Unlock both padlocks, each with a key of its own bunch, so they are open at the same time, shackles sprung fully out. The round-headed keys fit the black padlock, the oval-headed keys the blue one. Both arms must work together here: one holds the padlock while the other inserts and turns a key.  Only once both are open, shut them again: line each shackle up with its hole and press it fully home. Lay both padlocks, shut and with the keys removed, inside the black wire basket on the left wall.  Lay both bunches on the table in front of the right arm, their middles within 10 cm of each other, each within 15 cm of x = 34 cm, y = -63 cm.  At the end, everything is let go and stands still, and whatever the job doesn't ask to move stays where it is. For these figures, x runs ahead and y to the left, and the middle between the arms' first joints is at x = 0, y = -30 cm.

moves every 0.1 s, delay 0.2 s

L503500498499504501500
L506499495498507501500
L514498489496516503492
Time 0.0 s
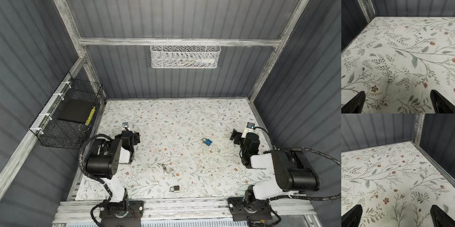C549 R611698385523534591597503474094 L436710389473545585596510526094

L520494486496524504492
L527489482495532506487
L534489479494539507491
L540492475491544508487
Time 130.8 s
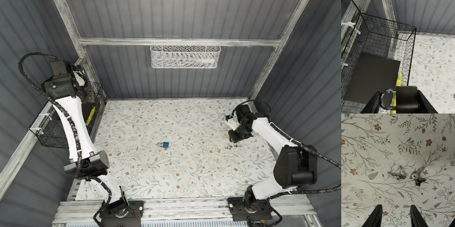C549 R593696369500598519593493535039 L403627385477573564597514519051

L471530523496507507490
L480532517494505504490
L485532513493503502490
L490529509494501501490
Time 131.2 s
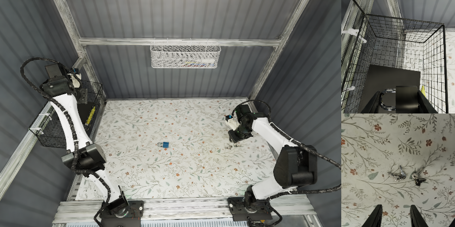C549 R593696369500598519593493535039 L393635390475574562597522512051

L492528506494500500490
L492525504495499500490
L492519502496499501490
L492518502496498501490
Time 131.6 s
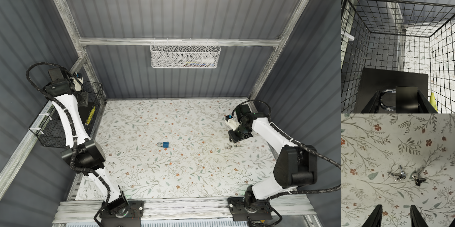C549 R593696369500598519593493535039 L392643392477577559597522509051

L492517501496498501490
L493515501496498501490
L494515500496498501490
L494514500497498500490
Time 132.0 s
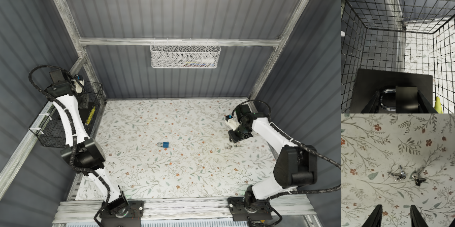C549 R593696369500598519593493535039 L391646392477578558597522509051

L494513500497498500490
L495510500497498500490
L496507500
L497507500
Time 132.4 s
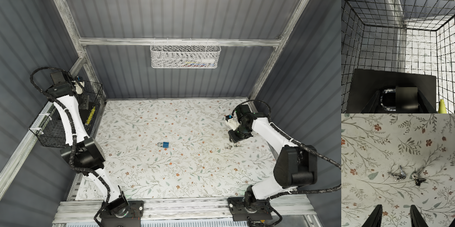C549 R593696369500598519593493535039 L390647392476579557597523509051

L497508500
L497508500
L497507500
L498507500
L499505500
L499505500
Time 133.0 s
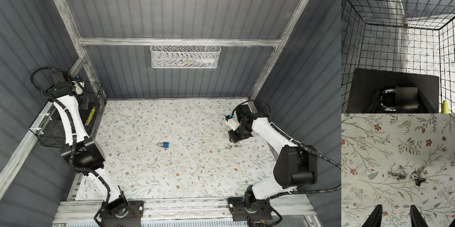C549 R593696369500598519593493535039 L389648392476579556597523510051

L499505500
L500504500
L500504500
L500504500
L500504500
L500503500
L500503500
L500503500
L500503500
L500503500
L500503500
L500503500
L500502500
L500502500
L500502500500500500514
L500502500500500500512
L500502500500500500510
L499503498
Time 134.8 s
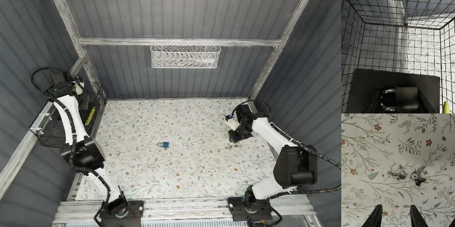C549 R593696369500598519593493535039 L390648393476579556597523509061

L499502498
L500502498
L500502498
L500502498
L500499498
L501496498
